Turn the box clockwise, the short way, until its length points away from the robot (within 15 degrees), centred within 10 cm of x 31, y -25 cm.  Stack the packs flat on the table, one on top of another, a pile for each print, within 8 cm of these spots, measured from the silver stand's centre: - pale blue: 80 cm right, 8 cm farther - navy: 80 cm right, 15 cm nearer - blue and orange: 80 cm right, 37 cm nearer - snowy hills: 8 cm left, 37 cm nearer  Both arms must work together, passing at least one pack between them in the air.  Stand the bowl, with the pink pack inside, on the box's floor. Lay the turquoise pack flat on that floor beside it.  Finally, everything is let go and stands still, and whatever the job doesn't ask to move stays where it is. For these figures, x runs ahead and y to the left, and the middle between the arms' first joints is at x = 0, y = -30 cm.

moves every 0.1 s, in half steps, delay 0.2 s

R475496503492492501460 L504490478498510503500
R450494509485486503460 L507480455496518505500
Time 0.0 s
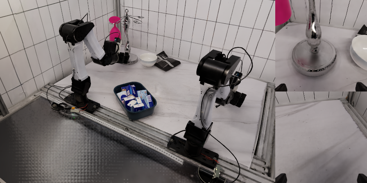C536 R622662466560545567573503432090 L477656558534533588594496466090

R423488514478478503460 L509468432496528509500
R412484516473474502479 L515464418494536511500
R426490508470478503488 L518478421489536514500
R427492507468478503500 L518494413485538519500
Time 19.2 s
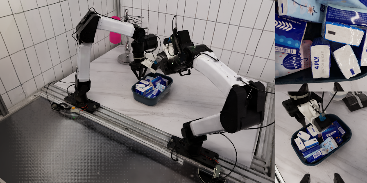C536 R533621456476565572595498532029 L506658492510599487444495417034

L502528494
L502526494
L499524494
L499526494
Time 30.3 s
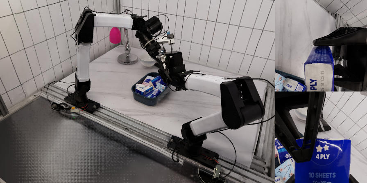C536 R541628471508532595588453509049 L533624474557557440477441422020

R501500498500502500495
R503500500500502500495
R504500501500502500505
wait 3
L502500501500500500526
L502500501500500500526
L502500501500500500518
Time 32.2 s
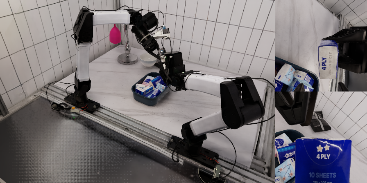C536 R541629471508532594588452509040 L528620482559559445479445419044

R525514477494514511500 L414502520530510488500
R537522465489522514500 L415512526534508488500
R544532458487526517500 L417518530537508488500
R547536458485526516500 L421522528534508488500
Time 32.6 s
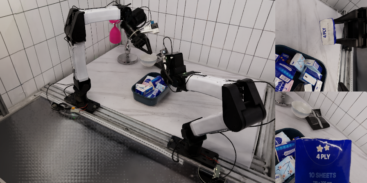C536 R543629469511533594590456505041 L516617488563561451473458413044

R551542453482528517500 L420516529537508488500
R555544451481532518500 L417518530538510486500
R550542455482530517500 L425518526536508490500
R556546447480532520500 L423518524536510490500
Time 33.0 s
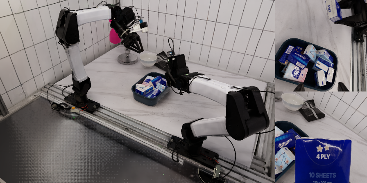C536 R550632464519539590593464495041 L504618494567563461469477408044

R562552442479536521500 L422518523536510490500
R549542452482528517500 L439518514525508494500
R550546448481530518500 L464516498514508498500
R552550442477532520500 L485512486504510501500
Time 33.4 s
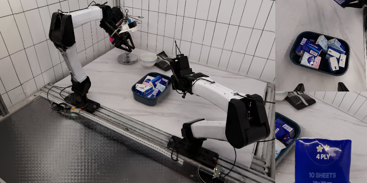C536 R558637457529547583595474482041 L493619501572564473468496405044

R542542452481526515500 L489512484500506503500
R540544448480524520500 L491512486
R543546444479526524500 L491512486
R535540454483520519500 L491510488
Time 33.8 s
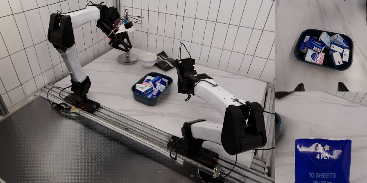C536 R566641451538555575593480468041 L491619502572564475465502406044

R535544448480522523500 L494506491
R533548444478522526500 L498502496
R526542452481518521500
R526544449482518524500
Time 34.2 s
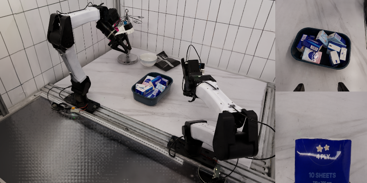C536 R574645445543563565588487455041 L490621500571565473464500407044

R527546448482518527500
R524540455483516522500
R522542454482514524500
R520546455479512527500
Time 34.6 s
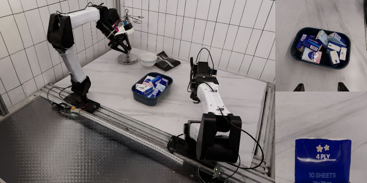C536 R582650437547571553580493440041 L490621500571565473464500407044

R518540461483512522500
R517544458481510525500
R517544458481510528500
R516538462483510522500
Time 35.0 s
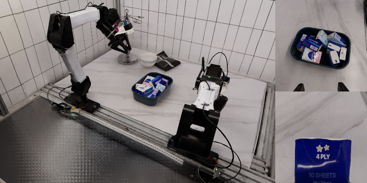C536 R589655431546578541570496429041 L490621500571565473464500407044

R518538463483510525500
R522534464488510526500
R520528467489510521500
R519528475493508520500
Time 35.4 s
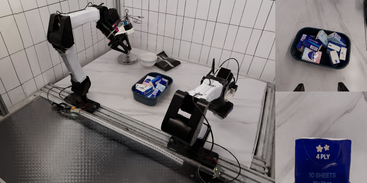C536 R595661424542586529561497421041 L490621500571565473464500407044

R520526487495504516500
R529528482496510515500
R519520492497504510500
R509520502501496506500
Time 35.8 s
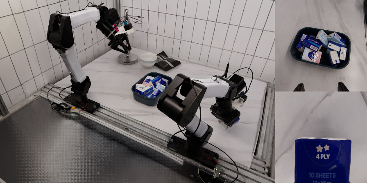C536 R600667417535592517550497414041 L490621500571565473464500407044

R504520508503494502500
R498528506502494504500
R493532502502494507500
R493526502502494504500
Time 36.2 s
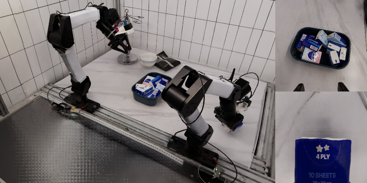C536 R603671415533593514547496412041 L490621500571565473464500407044

R495522504502494504500
R494520505502494504500
R494520505501494506500
R492520504501494506500
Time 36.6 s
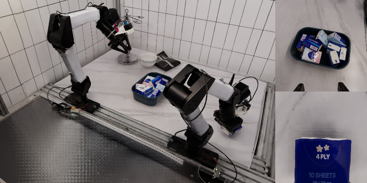C536 R603675415533594513547496412041 L490621500571565473464500407044

R492516504501494506500
R490510503501494506500
R490506503501494506500
R489506501501494506500
